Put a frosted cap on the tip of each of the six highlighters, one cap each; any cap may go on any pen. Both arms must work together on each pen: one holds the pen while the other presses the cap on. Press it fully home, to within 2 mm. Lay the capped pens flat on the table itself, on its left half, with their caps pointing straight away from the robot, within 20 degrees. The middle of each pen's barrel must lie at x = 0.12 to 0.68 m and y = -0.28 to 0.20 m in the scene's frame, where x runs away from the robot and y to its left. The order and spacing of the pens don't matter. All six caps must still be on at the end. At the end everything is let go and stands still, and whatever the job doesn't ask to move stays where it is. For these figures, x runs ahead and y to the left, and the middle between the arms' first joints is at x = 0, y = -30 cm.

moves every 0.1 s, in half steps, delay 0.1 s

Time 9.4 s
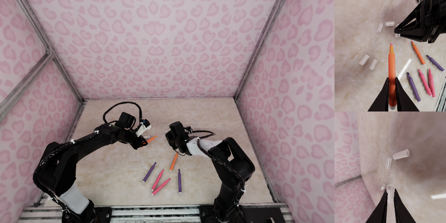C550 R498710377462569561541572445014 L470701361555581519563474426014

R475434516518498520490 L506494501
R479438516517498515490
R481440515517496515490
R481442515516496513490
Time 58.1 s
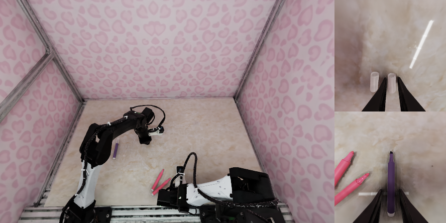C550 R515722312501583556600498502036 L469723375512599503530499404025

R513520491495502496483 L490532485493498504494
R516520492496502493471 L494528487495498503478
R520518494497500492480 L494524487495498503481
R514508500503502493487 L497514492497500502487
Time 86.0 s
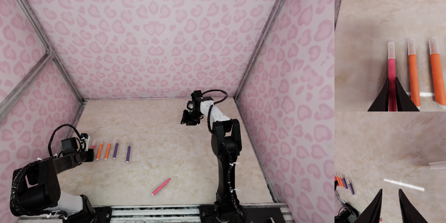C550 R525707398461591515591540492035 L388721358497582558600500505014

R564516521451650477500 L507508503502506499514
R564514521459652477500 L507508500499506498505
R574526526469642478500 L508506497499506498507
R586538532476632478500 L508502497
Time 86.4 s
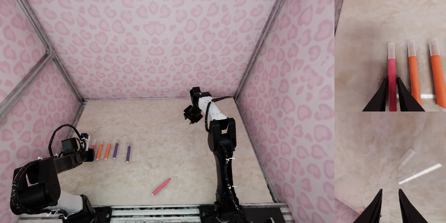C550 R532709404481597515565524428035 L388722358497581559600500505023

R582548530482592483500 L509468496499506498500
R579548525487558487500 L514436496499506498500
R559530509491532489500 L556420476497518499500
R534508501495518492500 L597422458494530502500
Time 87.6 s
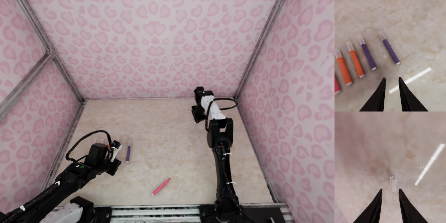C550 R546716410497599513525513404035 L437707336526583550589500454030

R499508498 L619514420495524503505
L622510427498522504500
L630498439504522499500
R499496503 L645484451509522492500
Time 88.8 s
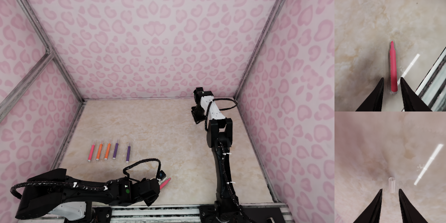C550 R545717410498599511525511404035 L486717307540584535565500424036

L513490506505498497500
L510492505
L509494503
L506498501
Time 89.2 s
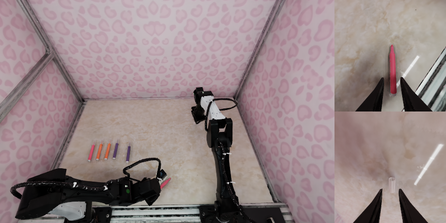C550 R545717410497599511525512404035 L487716308542583537566500425036

hold
hold
hold
hold
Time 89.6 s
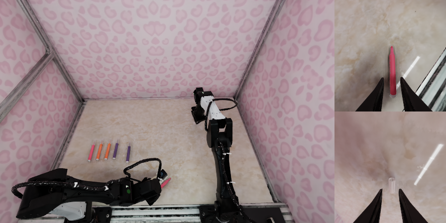C550 R545717410498599511525511404035 L488716308542583538566501425036

R498496501
R498496501
R501506502 L502512499
R507518503 L502524496500498500500
R505526504 L501530497
R502524503 L498532497
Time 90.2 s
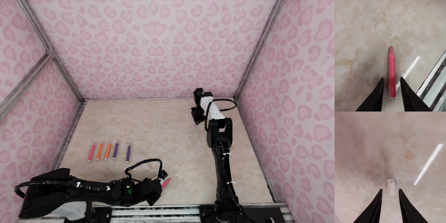C550 R546719409498599510525511404035 L489718308541583538566501425036

R499520506 L491532501
R499522506 L487534499
R499520503500498500500 L478534495497500507500
R499524498497498499500 L471532493497500509500
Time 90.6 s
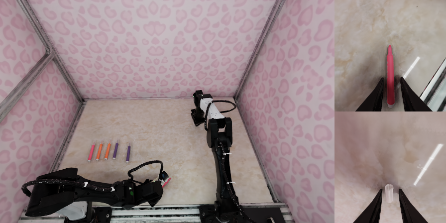C550 R546723409498599510525510404035 L489721308542582538567500426036

R499528496 L468530492496500512500
R500532493494498499500 L465534490494502513500
R502532492494498499500 L466532489494502513500
R502532492494498499500 L466532489494502513500
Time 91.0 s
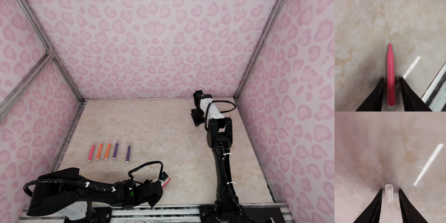C550 R546722409498599510525511404035 L489722308541583538567501426036

R502532492494498499500 L465532490494502513500
R500532493494498499500 L465532490494502513500
R500532493493498500500 L466532491494502513500
R500532493493498500500 L466532489495502515500
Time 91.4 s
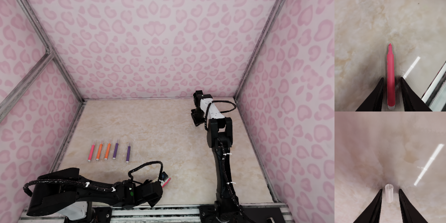C550 R546722409498599511525511404035 L489722308542582538567500426036

R500532493493498500500 L466532489495502515500
R500532493493498500500 L466532489495502515500
R500532493494498499483 L467530490495502515483
R500530493494498499483 L467528490495502515483
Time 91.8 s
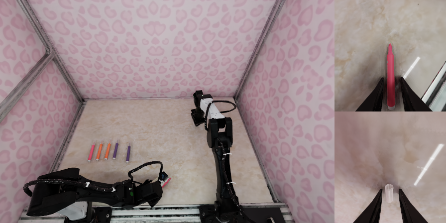C550 R546723409498599510525511404032 L489722308542582538567500426033

R499524498497498499472 L471526493494502513471
R499518506500498500481 L478520493497502509480
R499508513503498501487 L487510494497500507487
R497500517506498501487 L495500496498500501487
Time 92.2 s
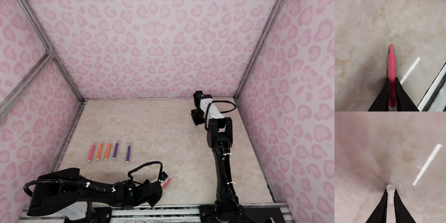C550 R546723408498600509525509404014 L489722308543582539567500426014

R497468517506498501487 L491466501498500504487
R494436513506498501490 L491430501
R467406493520494509490 L482400543493502497490
R439384466530488516490 L481380581490504488490
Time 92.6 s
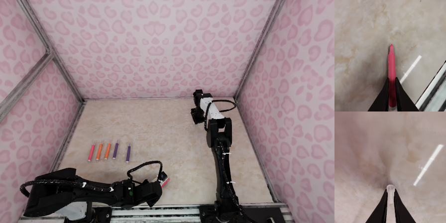C550 R545721410497599511526512404014 L487719308539584538567502426014

R407392439547482524490 L473396627488506482490
R371382455574478533490 L471422638487514480490
R350392471592476538490 L473444637484522479490
R346402488598478541490 L481446636485528477490
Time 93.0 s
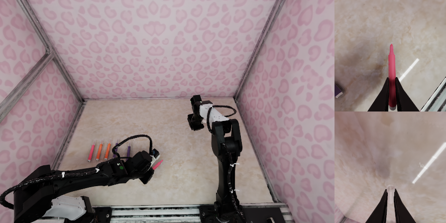C550 R534714392488597520533523409014 L478708330540585534573493432014

R349408496601482541490 L492444634487530473490
R349404496602484543490 L494442630490530471490
R355396497590484539490 L499444601495528474490
R361388500579484537490 L505448573497526478490
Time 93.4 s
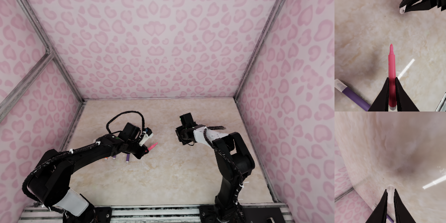C550 R513715379469582548540557428014 L471706355547585524571480432014

R390388514560488530490 L512456533502524482490
R419400515545492525490 L519460511505518485490
R454412521532500520490 L518464502506514487490
R477426520524504515490 L517464508507510488490
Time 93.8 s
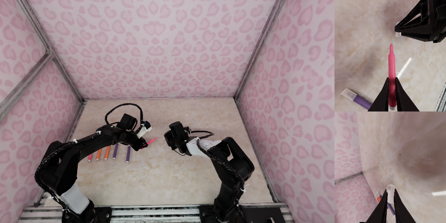C550 R496709376456568559540574446014 L470704360552583517565474428014

R490436518519504511490 L518464512510508489490
R491440515517504511490 L517462515510506489490
R493442514517504511490 L514466515508504490490
R493442514517504511490 L510474512507502493490
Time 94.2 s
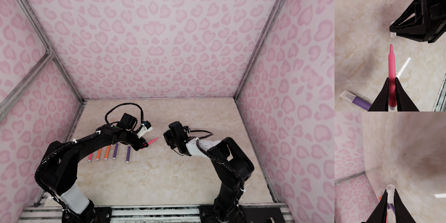C550 R495708377456566561539576447014 L471703360555582516562473426014

R492448513515502509490 L504482507504502495490
R494466509509502506490 L501490504
R495486503 L499490506
R498500501 L501492504
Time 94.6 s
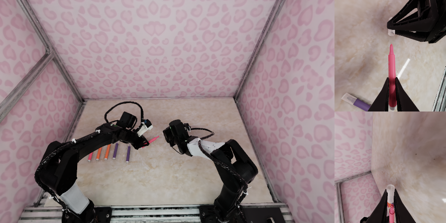C550 R494701379454559566535581452014 L472701361557581516560473425014

L499494503
L501494502
L500496500
L500496500
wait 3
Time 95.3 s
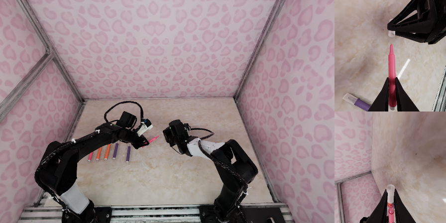C550 R494701379454559566535581452014 L472700361557580517560473425014

hold
hold
hold
hold
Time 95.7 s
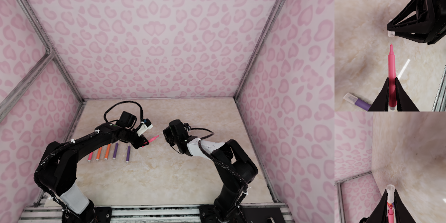C550 R494701379454559566535581452014 L472700361557580517560473425014

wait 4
R497502499500498500506 L500502500501498502506
R495502496
R490500495
R485502491500494500500
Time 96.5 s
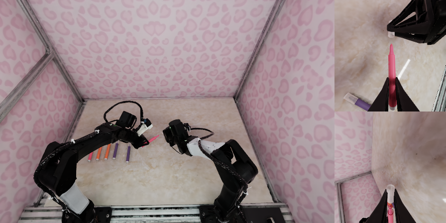C550 R494701379454559566535581452014 L472699361558580518560473425014

R480502487500494500500 L497504499
R479502485500492500500 L497504499
R476502482500492500500 L497504499
R475504480500492500500 L497504499
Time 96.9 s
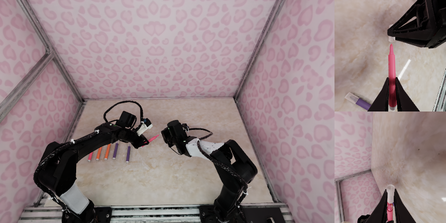C550 R491700377452559565536581453014 L472699361557580518561474425014

R471504478500492500500
R468504473500494500500
R468504473 L499504498
R473504477 L499504498
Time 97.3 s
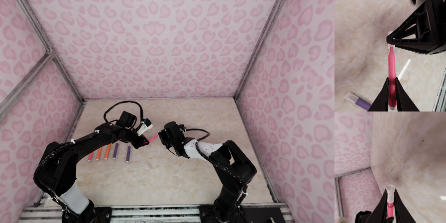C550 R487700375450559564537581454014 L472699361557580518561474425014

R467504471498494501500 L509496511504500495500
R453502461496486505500 L523486524509502492500
R438500449494478509500 L536476536516502487500
R427500440493472512500 L547466550521502484500
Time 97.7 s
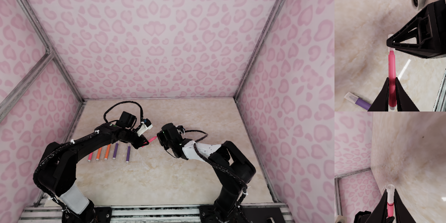C550 R486700373452559565537581454014 L472699361557580518561474425014

R426498438492470513500 L552460557524504482500
R419498431490466514500 L560454566527504480500
R423498433490466514500 L557454565527504480500
R420496433491464515500 L556452564527504480500
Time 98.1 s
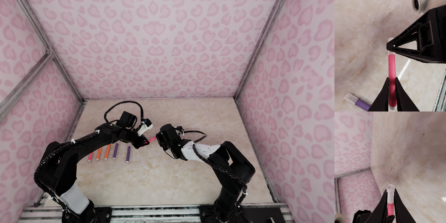C550 R485700373453559566537581454014 L473700361557580518561474425014

R417494432489464517500 L552450562527504480500
R417494432489462517500 L552450562527504480500
R417494432489462517500 L552450562527504480500
R417494432489462517500 L552450562527504480500
R417494432491462515500 L552450562527504480500
R417494432491462515500 L552450562527504480500
R417494432491462515500 L552450562527504480500
R417494432489462517500 L552452562527504480500
R438496449492470513500 L537464545521502484500
R459498467494478509500 L520476530515502490500
R474500479497484507500 L508486516510500493500
R489502490498490504500 L496496505503500498500
R491502494499490503514 L494498502
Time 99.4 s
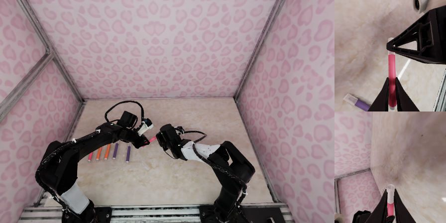C550 R485701373454559566537580454014 L473700362557580518561474425014

R495502496499492503510 L493500497500500500500
R505498497499494503513 L494500494
R515494497500496500506 L491498494
R532484494 L482498488
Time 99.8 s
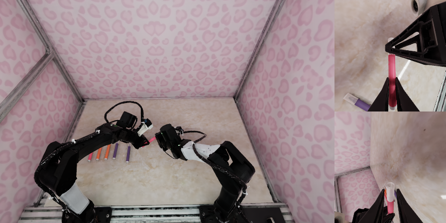C550 R484701372451559564537580454028 L473700361557580518561474425014

R552476492 L474498481
R577470486506492484500 L455504475498492504500
R592474480508486468500 L441506469498486508500
R601494475511472436514 L424518478499458520500
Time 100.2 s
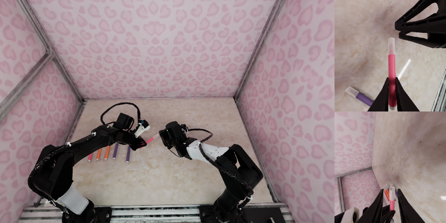C550 R491695373452559565538581456031 L468700359555581520564474427014

R606512472512462409514 L412528493500434529500
R609524469511452388517 L402536507505412533500
R612518474509446379510 L397540517511400531500
R616510477507442379513 L393542519522394526500
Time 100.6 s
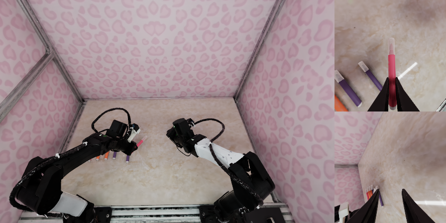C550 R505694371466570562572562470051 L454704356536587535585485450014

R619508477502442379509 L388538523531390522500
R603508478498450398509 L395556526530416516500
R587506479494460418500 L404568529525442510500
R560502482496474446500 L435558528519468504500
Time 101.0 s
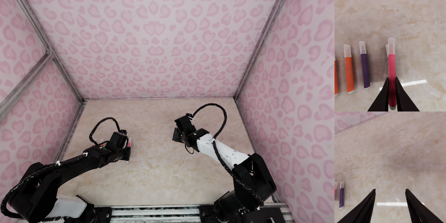C550 R519695369489581558598517494064 L439714355505586552600499491014

R538498489498484468500 L460546526514482503500
R524496494498492482500 L488528525510494501500
R518494495501496490500 L494522520507496500500
R515494497501500494500 L494520513
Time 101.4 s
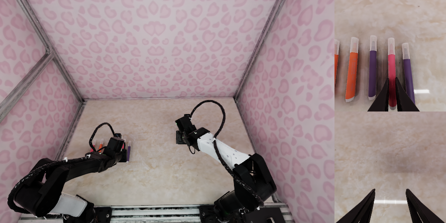C550 R524695368497583556600501503065 L433720357500582557600500501014

R513494498 L493518504
R511494498 L492514503499498503514
R508496497 L492514498498498504505
R503498498 L491512497496498505507
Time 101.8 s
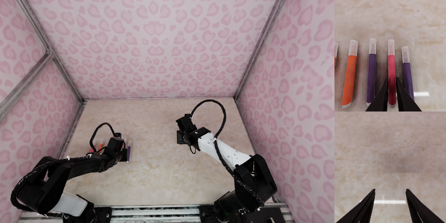C550 R525694368499583556600499503065 L434721358500581559600498502021

L491510497496498505500
R502504499 L490474495496500505506
L491438494496500505500
L492390481496500505525
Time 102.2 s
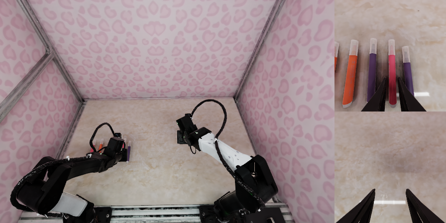C550 R526694368499583556600499503065 L433720358500581558600499502026

L496354472498500504524
L493380457494500506528
L489424443487500509515
R499504498 L485482448479500511508
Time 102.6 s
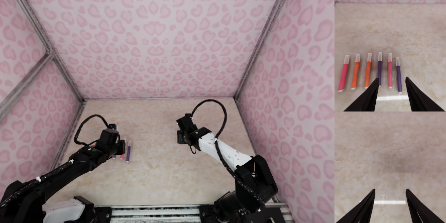C550 R526694368499583556600499503065 L434696358502576565600495502061

L485508462479498511500
L490508478487498509500
L495500489493500507500
L499494496
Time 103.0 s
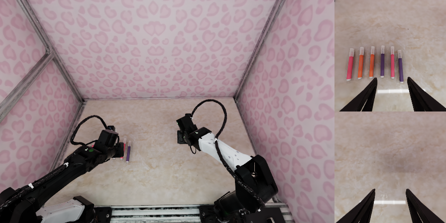C550 R526694368499583556600499503065 L432696353499581559600499503065

L499492498
L500494500
hold
hold
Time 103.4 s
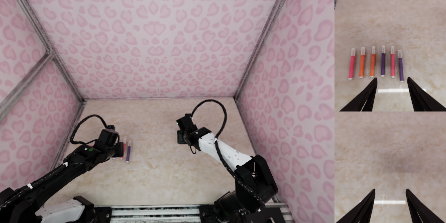C550 R526694368499583556600499503065 L432695352498581558600500503065

hold
hold
hold
hold
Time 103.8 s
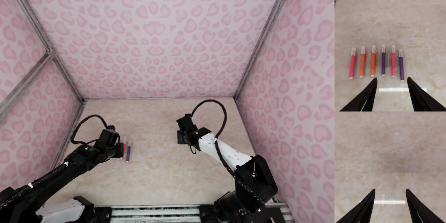C550 R526694368499583556600499503065 L432695352497582557600501503065

hold
hold
hold
hold
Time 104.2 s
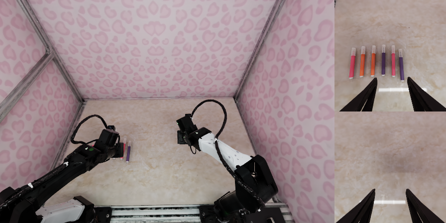C550 R526694368499583556600499503065 L432695352497582558600501503065

hold
hold
hold
hold
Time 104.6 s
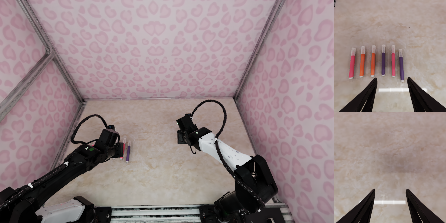C550 R526694368499583556600499503065 L432695352497582557600501503065

hold
hold
hold
hold
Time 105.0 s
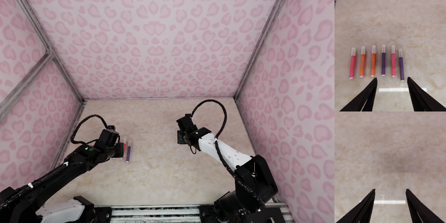C550 R526694368499583556600499503065 L432695352497582557600501503065

done
